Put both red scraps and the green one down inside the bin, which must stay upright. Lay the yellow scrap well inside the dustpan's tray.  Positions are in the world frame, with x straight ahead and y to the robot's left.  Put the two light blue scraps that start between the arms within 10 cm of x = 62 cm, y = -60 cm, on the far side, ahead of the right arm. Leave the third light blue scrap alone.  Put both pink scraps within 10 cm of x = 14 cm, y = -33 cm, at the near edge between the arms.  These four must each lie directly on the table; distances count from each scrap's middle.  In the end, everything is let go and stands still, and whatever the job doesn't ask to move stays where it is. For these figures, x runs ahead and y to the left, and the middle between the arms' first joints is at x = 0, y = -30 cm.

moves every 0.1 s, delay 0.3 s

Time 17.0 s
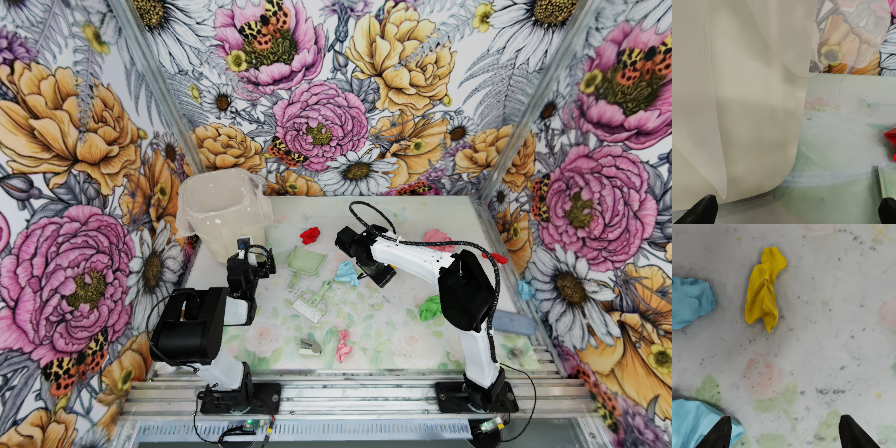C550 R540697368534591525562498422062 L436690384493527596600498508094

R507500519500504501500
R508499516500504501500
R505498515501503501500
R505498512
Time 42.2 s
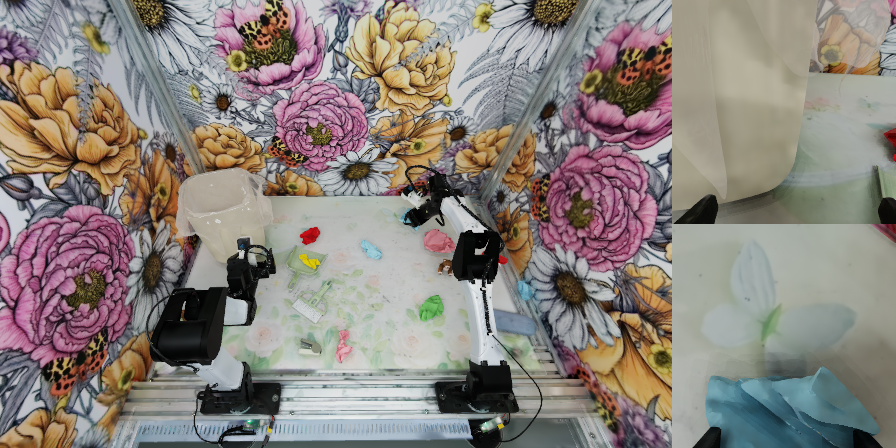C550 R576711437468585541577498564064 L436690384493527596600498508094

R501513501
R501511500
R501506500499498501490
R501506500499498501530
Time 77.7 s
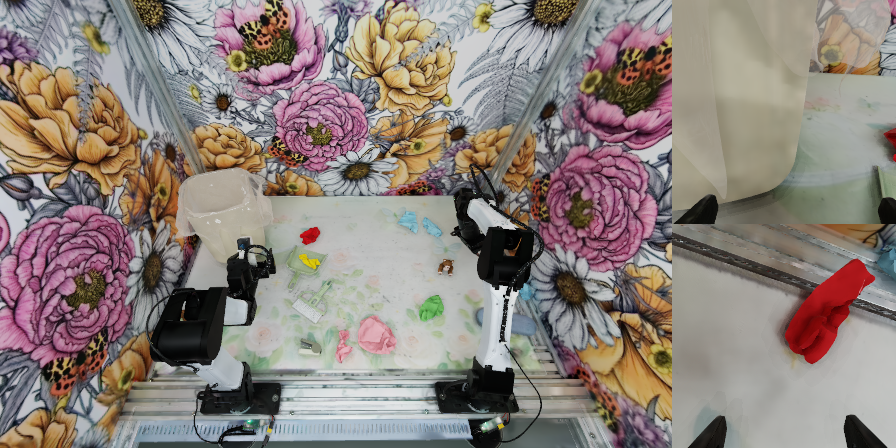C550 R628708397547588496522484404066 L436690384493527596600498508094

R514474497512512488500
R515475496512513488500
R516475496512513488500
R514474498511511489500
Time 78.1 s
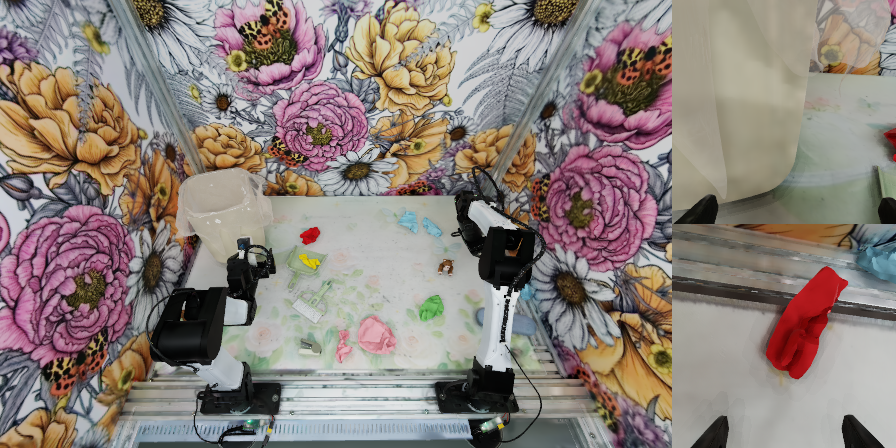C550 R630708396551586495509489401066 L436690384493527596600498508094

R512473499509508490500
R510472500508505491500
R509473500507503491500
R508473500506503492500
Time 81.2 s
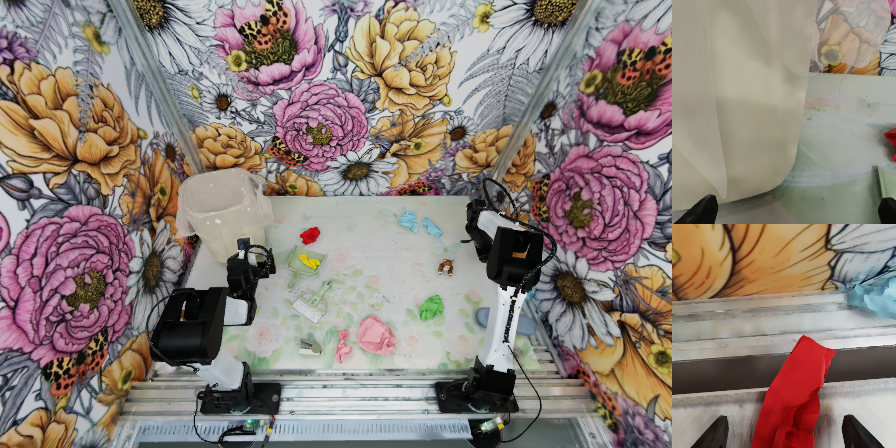C550 R645714395561579497494501400060 L436690384493527596600498508094

R502510500
R502510500
R501509500499500501460
R501507500499500501460
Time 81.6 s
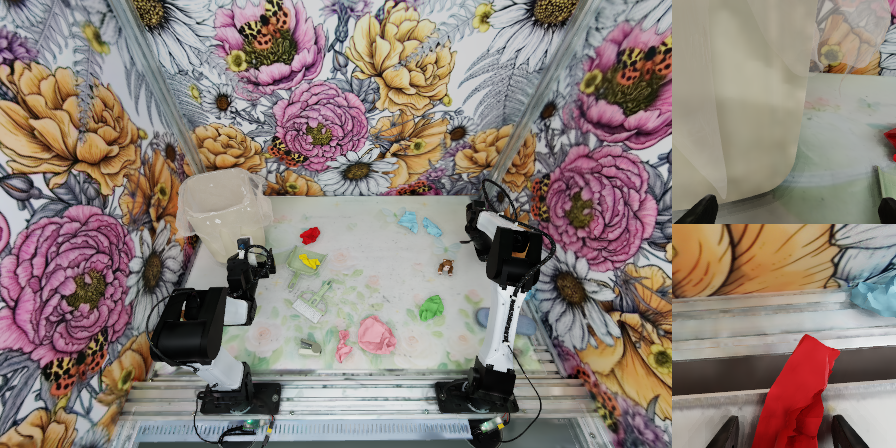C550 R645716395561579496494500400053 L436690384493527596600498508094

R500507500499500502466
R499507499499500502479
R499507499499500502479
R499507498499500502479
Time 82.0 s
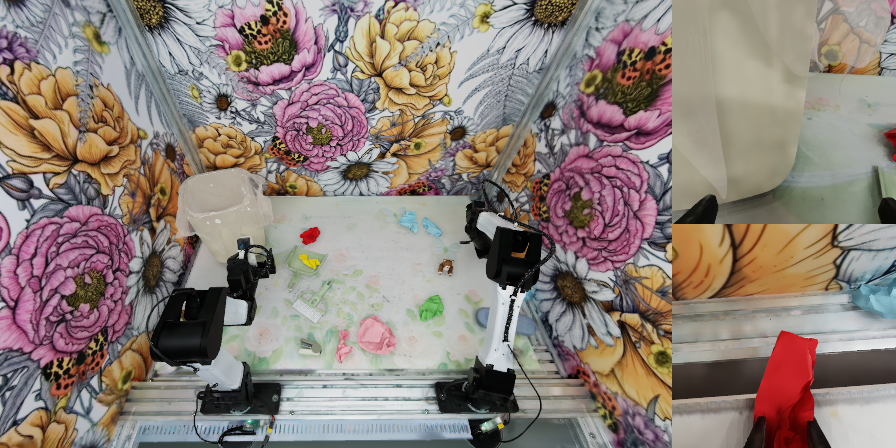C550 R645716396562579496494500400022 L436690384493527596600498508094

R498497498
R498488498
R496469497
R494450497
R483436497
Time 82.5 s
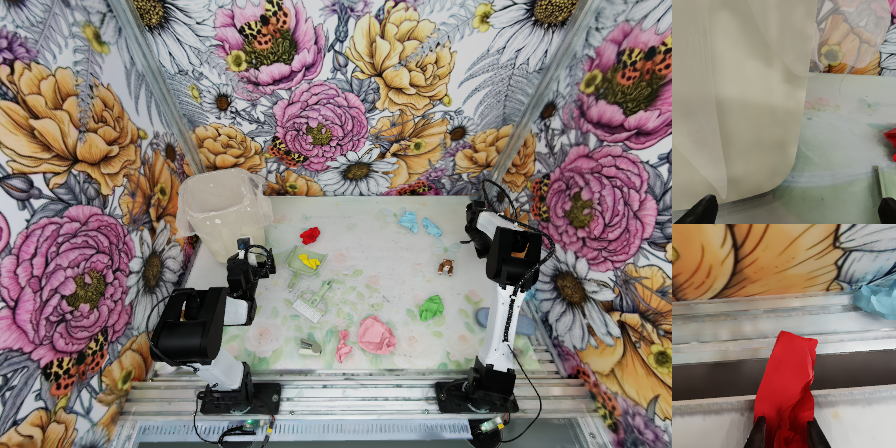C550 R645716396561579496494500400022 L436690384493527596600498508094

R473426496
R477436495503500498490
R481445497504500497490
R491455498506501497490
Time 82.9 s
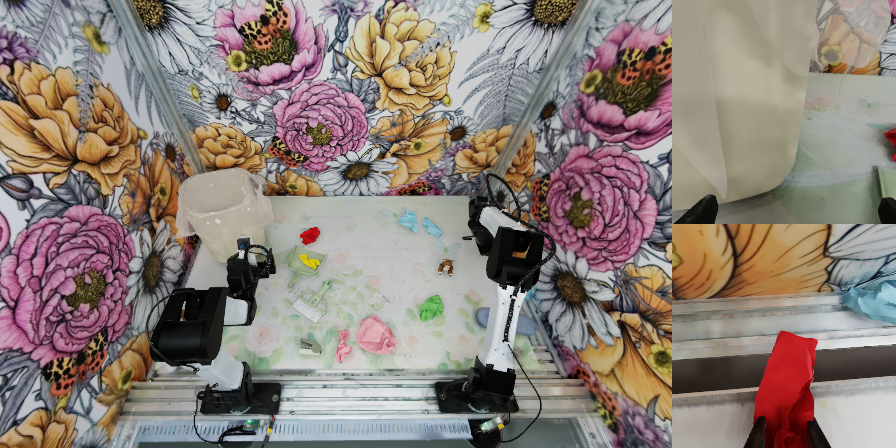C550 R644710395558581492493495400022 L436690384493527596600498508094

R497462498506501497490
R499463500507501496490
R500463501507501496490
R500466501507501496490
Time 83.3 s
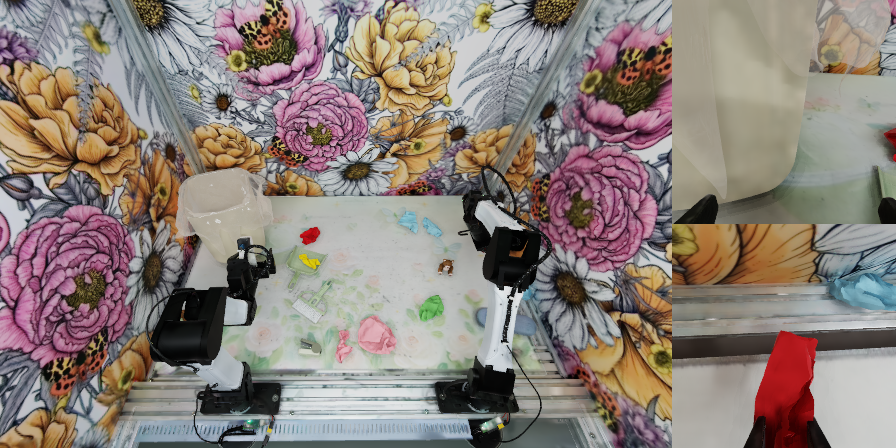C550 R638705394557582491495493400022 L436690384493527596600498508094

R501473501505501497490
R502482501503501497490
R502492501
R502499501
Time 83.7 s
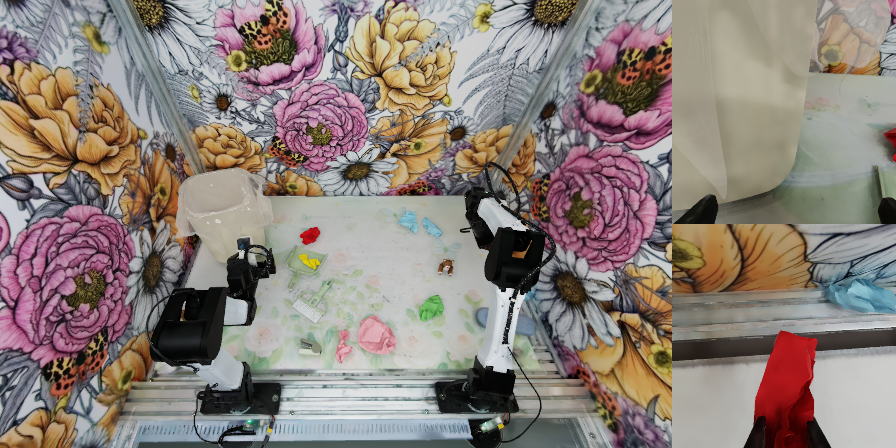C550 R638698394558581495494498400022 L436690384493527596600498508094

hold
R500501502
R500502502
R499502501
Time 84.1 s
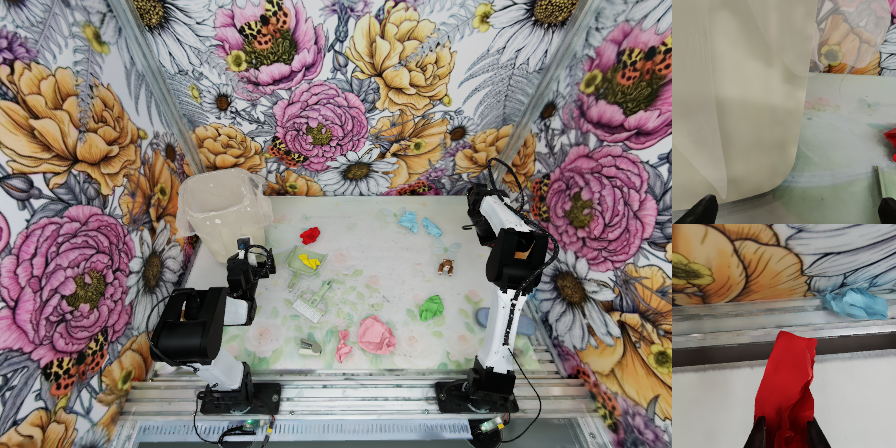C550 R639696394559580495493499400022 L436690384493527596600498508094

R499504500
R499504500
R499504500
R499503500
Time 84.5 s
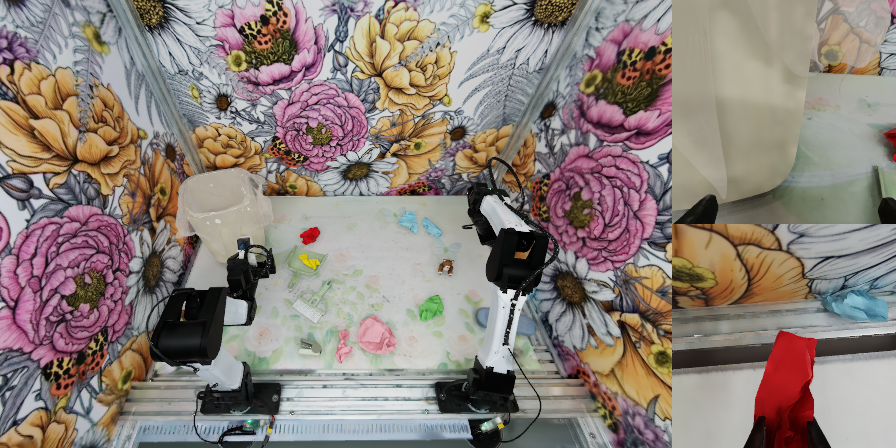C550 R639695394560580495493499400021 L436690384493527596600498508094

R499503500
R500504500
R500503500
R500503500
R486501498499495502490
R472499496498490504490
R459497493497486506490
R452487494499483507490
R454481496502483508490
R456481496502483508490
R456486494501483509490
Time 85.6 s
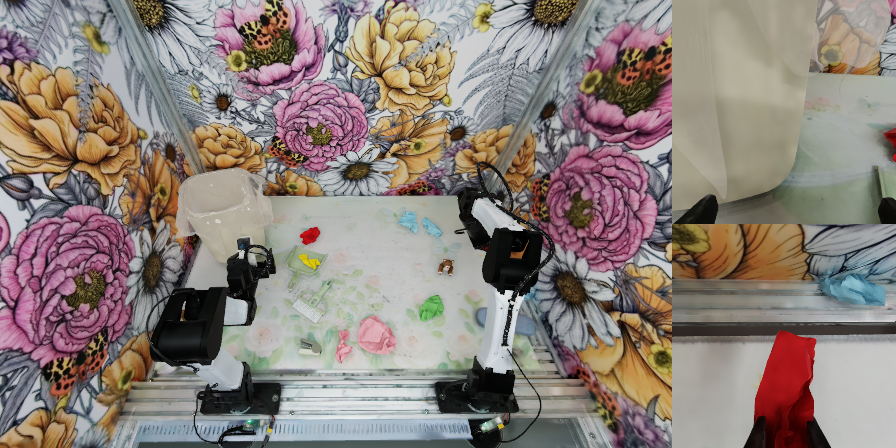C550 R629698392558581496503493400021 L436690384493527596600498508094

R456490494500483509490
R454492493500483508490
R453491494500482508490
R454491493500482508490
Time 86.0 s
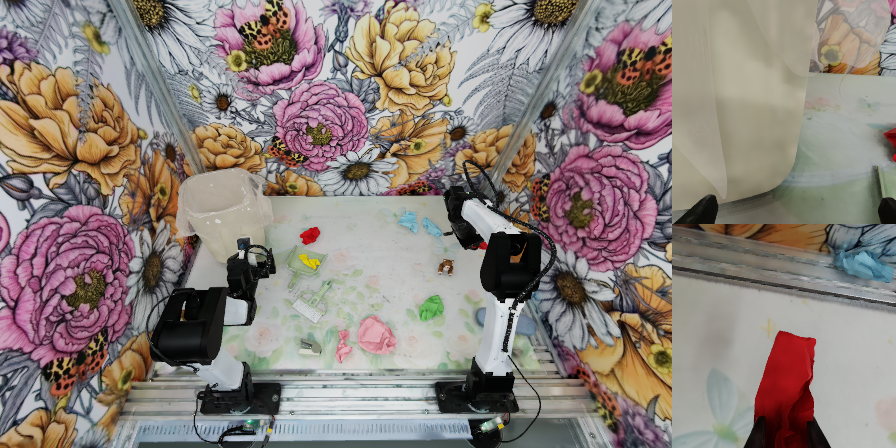C550 R615693390554584506520494402021 L436690384493527596600498508094

R454490493501482508490
R454491493501482507490
R455491493501483507490
R453492493501482507490
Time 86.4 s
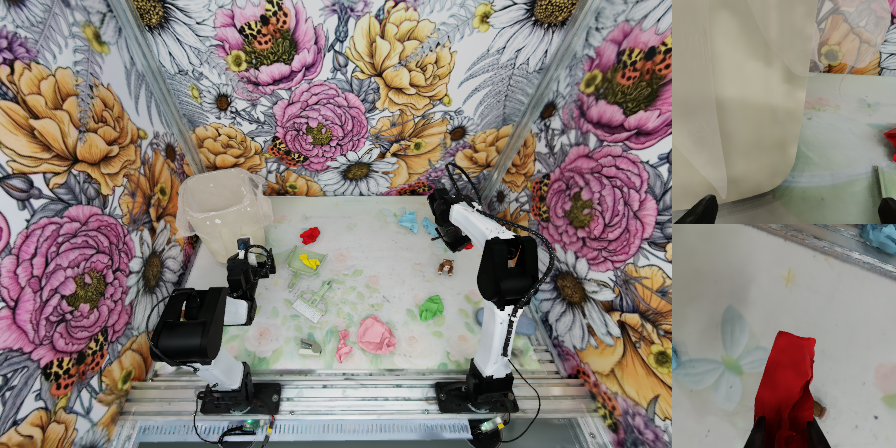C550 R601692388548587513537494407021 L436690384493527596600498508094

R453493492501482506490
R455494492501482506490
R455494493502482506490
R454494493502482506490
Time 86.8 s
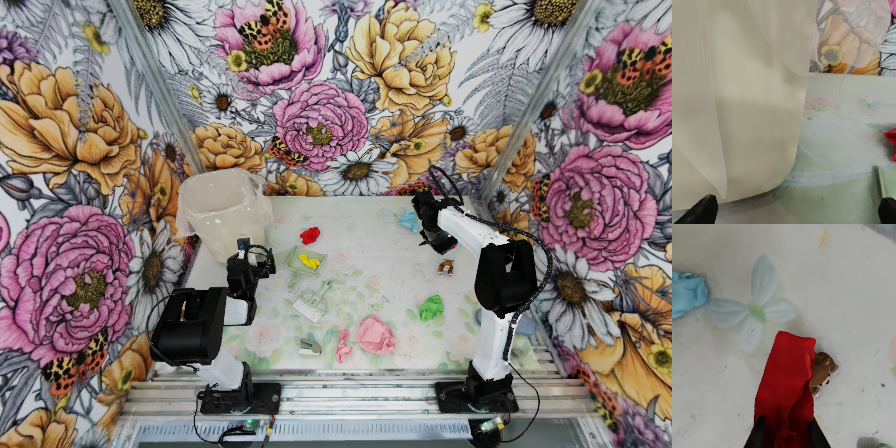C550 R587691386542588521553495415021 L436690384493527596600498508094

R456494493503482505490
R454494493503482505490
R454495493503482504490
R455495494503482504490
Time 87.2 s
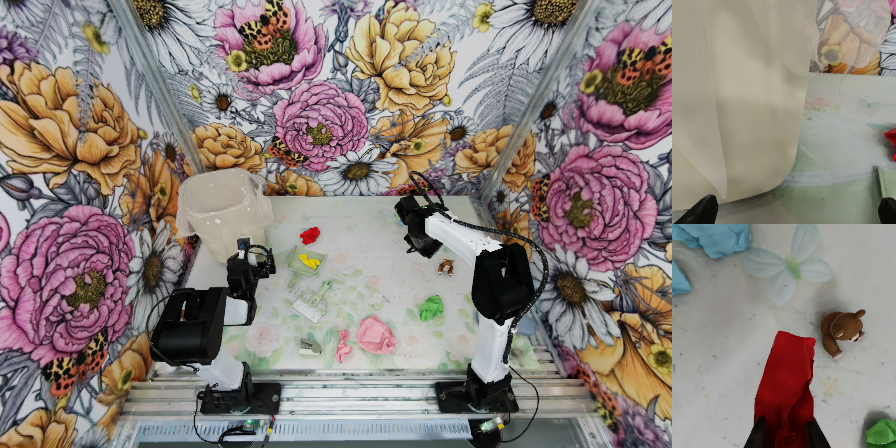C550 R573691384536589529567496426021 L436690384493527596600498508094

R455497494504482504490
R454498493504482504490
R456498494504482504490
R454498495505482503490
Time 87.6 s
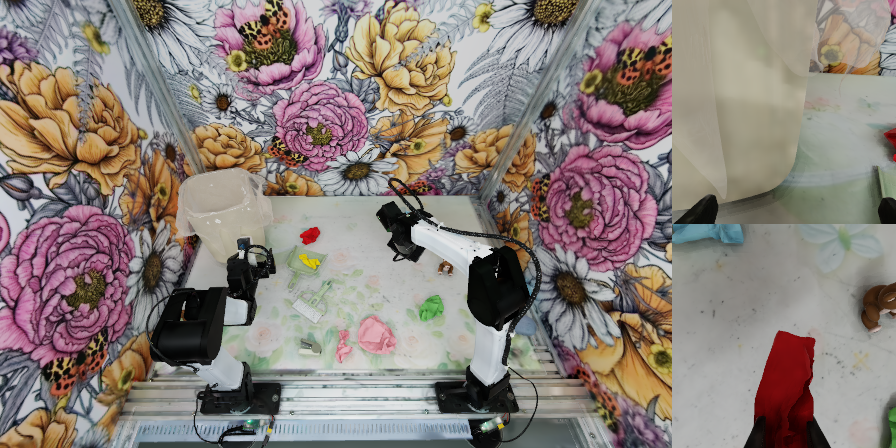C550 R559691382530588536579498439021 L436690384493527596600498508094

R454500496505482502490
R455502496505483502490
R456505496505483500490
R456508497505483499490
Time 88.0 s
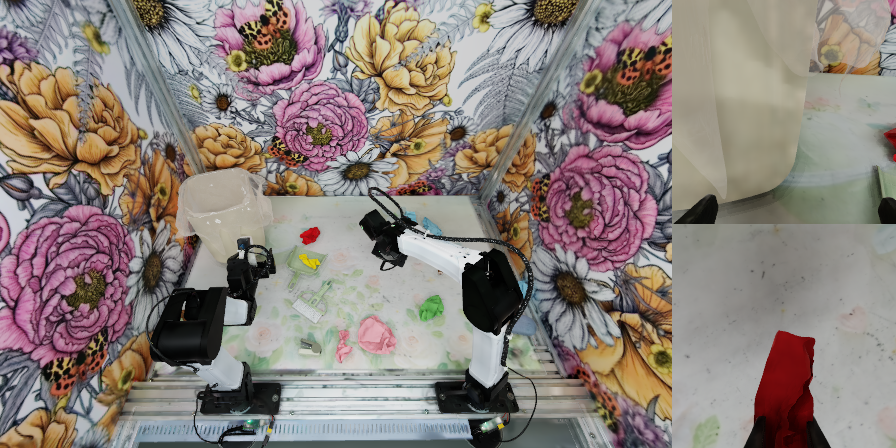C550 R545691379522587544589500454021 L436690384493527596600498508094

R458511497505484498490
R458517498505484497490
R458519500506484497490
R459520501507485498490
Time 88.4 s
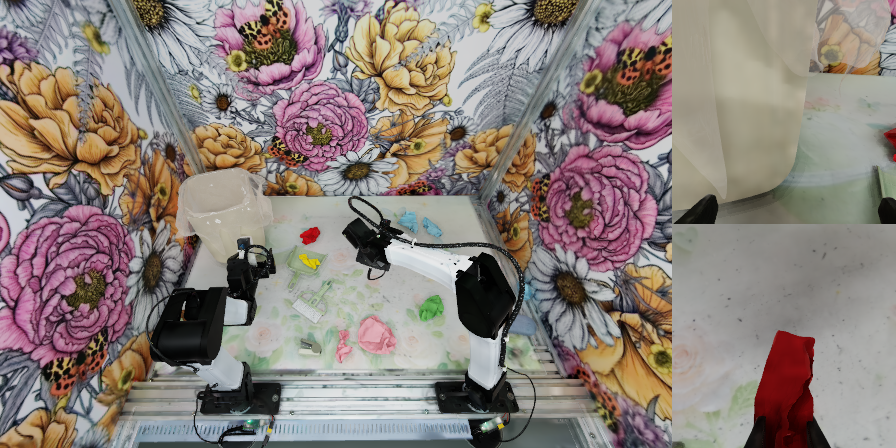C550 R531692376514585551595502470021 L436690384493527596600498508094

R469527503506489499490
R479531504505492500490
R488534505503495500490
R491531505503496500490
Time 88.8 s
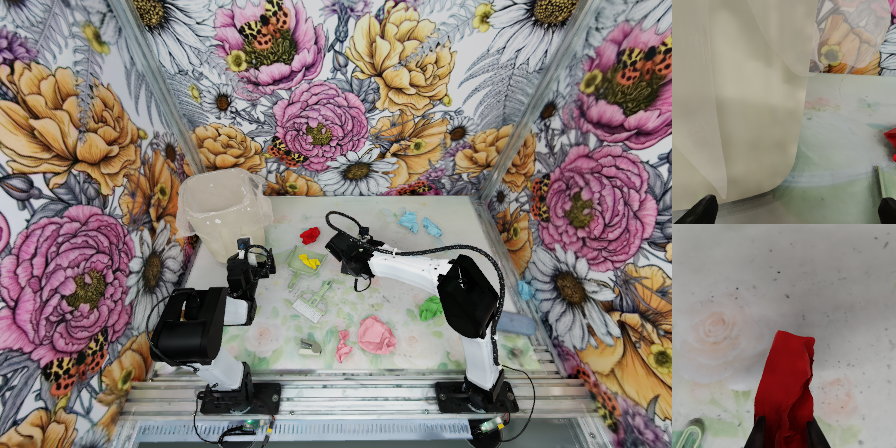C550 R519698374509582556599499485021 L436690384493527596600498508094

R492523506503497501490
R494518505503498502490
R494515504502498502490
R495515502
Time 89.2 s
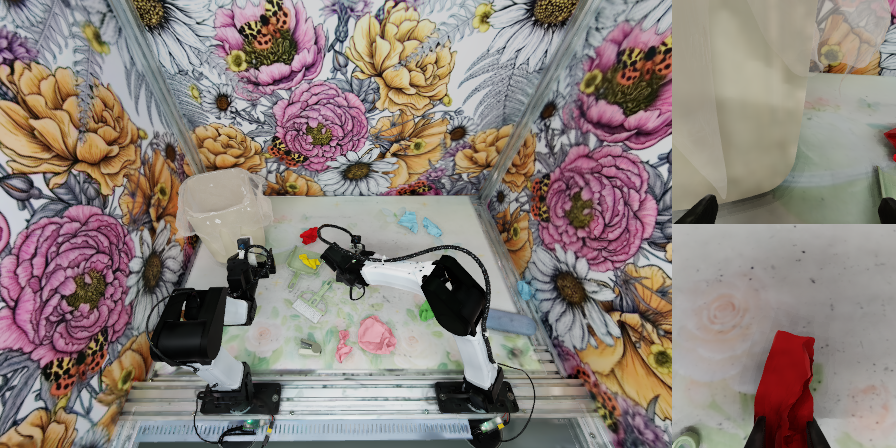C550 R518708375509581558599498488021 L436690384493527596600498508094

R496516501
R497516500
R498516500
R498516501
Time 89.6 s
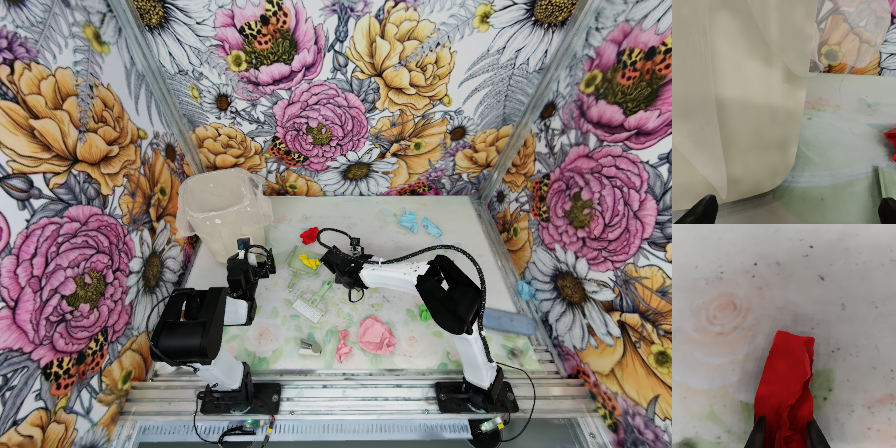C550 R517711375508580559599499488021 L436690384493527596600498508094

R498513501
R498510501500498500540
R498507500500498500540
R498506500500498500534
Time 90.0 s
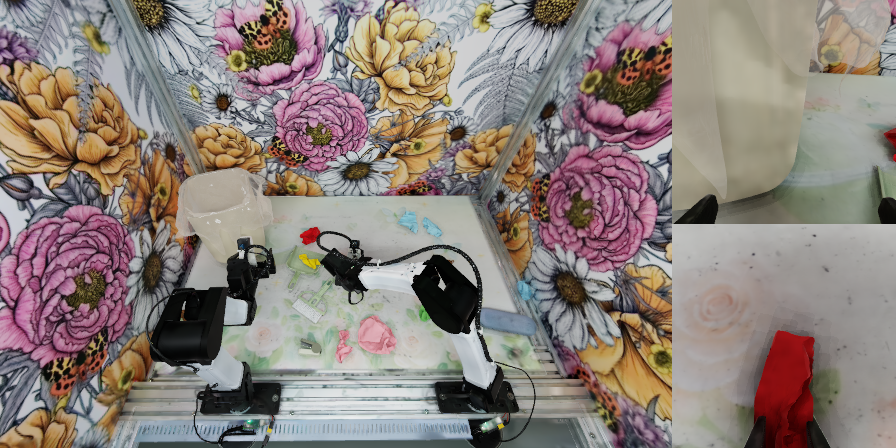C550 R517714375508580559599499488021 L436690384493527596600498508094

R498506500
R498506500
R499506500
R500505499
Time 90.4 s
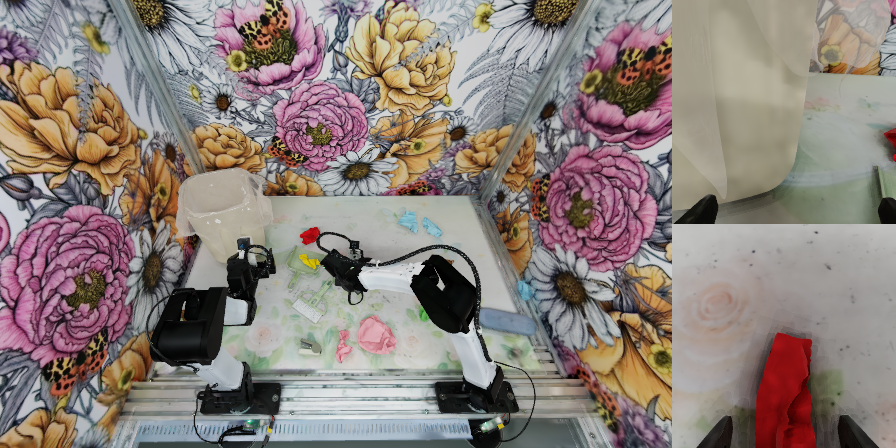C550 R516714376507580559599499488063 L436690384493527596600498508094

R499503499
hold
hold
hold
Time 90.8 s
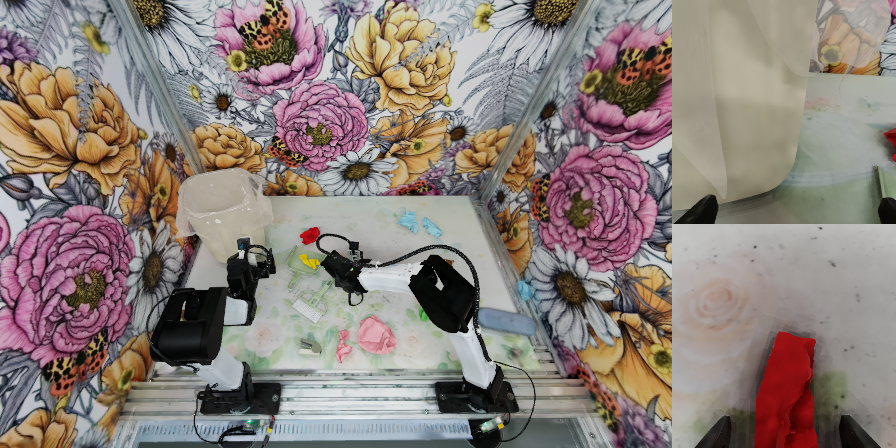C550 R516716375507580559599499490063 L436690384493527596600498508094

hold
R499493499
R500485499
R501471500 L511499499496500500500
R501456500 L523497497492501501500
R500453502 L523496497492501501500
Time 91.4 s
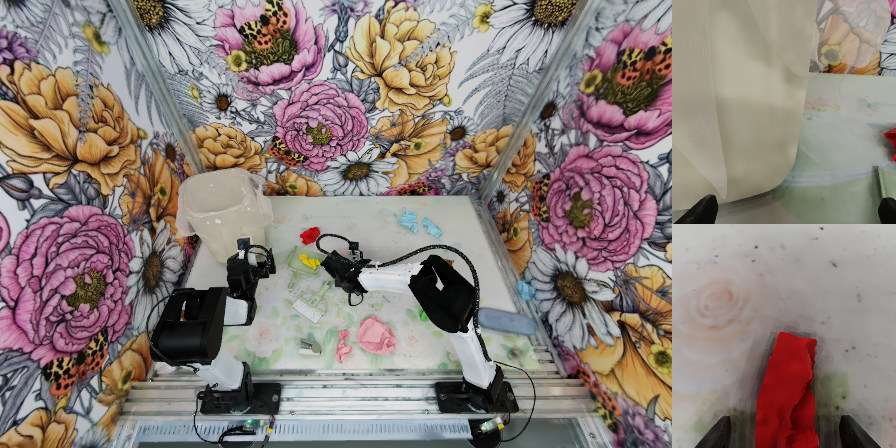C550 R516716375507580559599499490063 L436690384493527596600498508094

R510447505501500503500 L527494498490500501493
R521447506501501503500 L529500496485498501493
R528450506 L536503494482499501495
R539457508499501502500 L537504492481499501494
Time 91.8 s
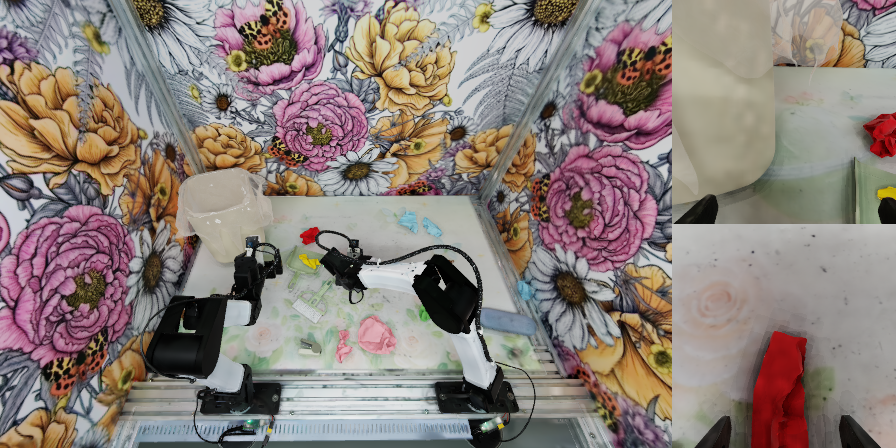C550 R517710375508581558599497490063 L444688383496532595600500505091

R545467507 L532508490479497502495
R547475505496499500500 L532511488478497502500
R546476505497499500500 L532511487478498503495
R543475505497498501500 L532513487478498503495
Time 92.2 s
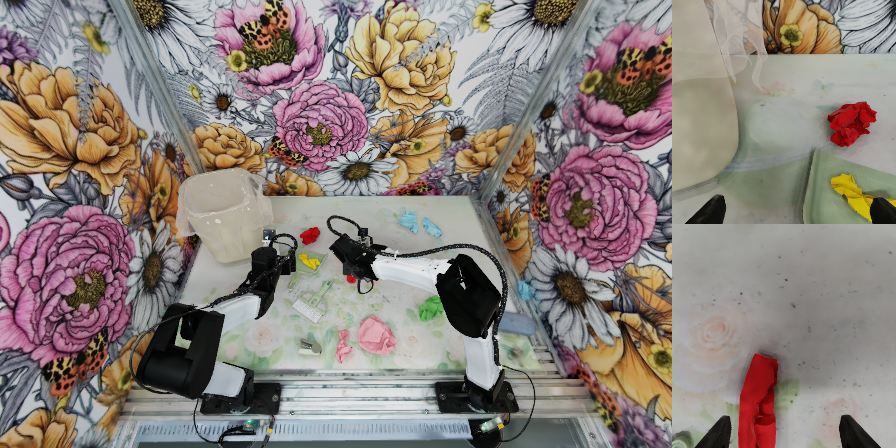C550 R527699378508581558599498489063 L459687383500545589600500500082

R543474504498498501500 L532517486478498504500
R543474504498498501500 L532521485477498504495
R543476504498498501500 L532521484477498504495
R543478504498497501500 L532519485478499504500
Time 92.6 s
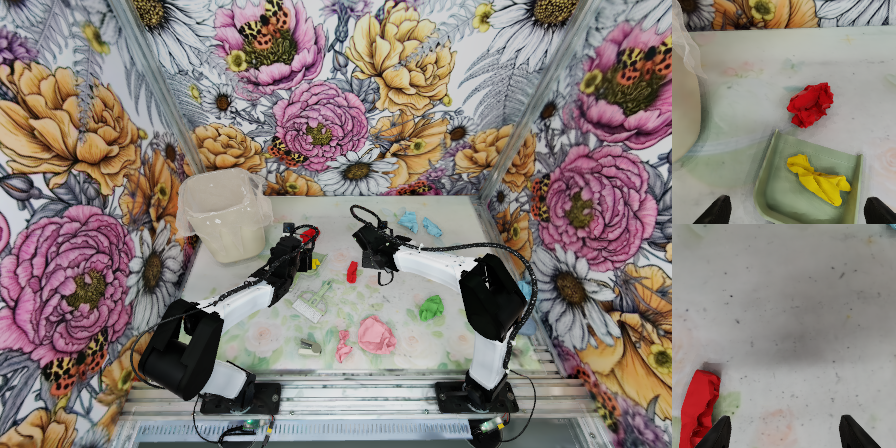C550 R541695381510583555599496488063 L473685381502558581600500497078

R544481503498497501500 L532519484478499505495
R544482503498497501500 L532520483478500505495
R543482503498497501500 L532520483478500505500
R542483504498497501500 L532521482478501504495
